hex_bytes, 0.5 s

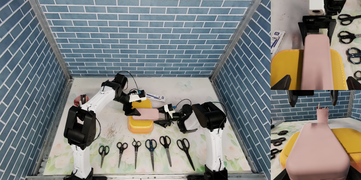R 142 823 474, -100 3 4, 4 3 100, 74. L 33 728 476, 74 67 -5, -5 -2 -100, 87. Camera 887, 1 77 64, 100 -2 0

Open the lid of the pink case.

80380780180080080035280B7ED8AC80A7FB7FC00D
